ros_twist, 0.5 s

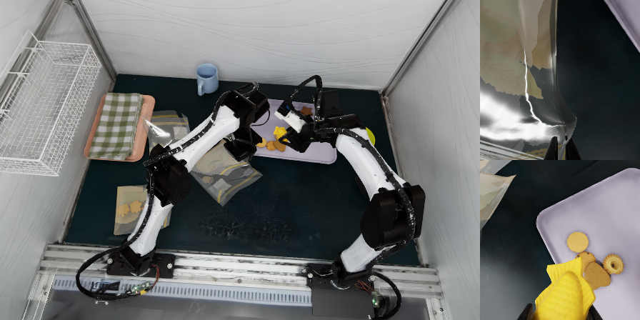R 385 -118 182, 32 56 -76, 85 -52 -3, 36. L 323 2 136, -11 -17 -98, 65 -76 5, 5. Camera -117 14 961, 47 1 -88, 6 -100 2

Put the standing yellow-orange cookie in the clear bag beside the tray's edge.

right_twist: {linear: {x: -0.028, y: 0.048, z: 0.034}, angular: {x: 0.02, y: 0.01, z: 0.30}}
right_gripper: {position: 0.034}
left_twist: {linear: {x: 0.086, y: 0.060, z: 0.012}, angular: {x: -0.06, y: 0.03, z: 0.70}}
left_gripper: {position: 0.000}
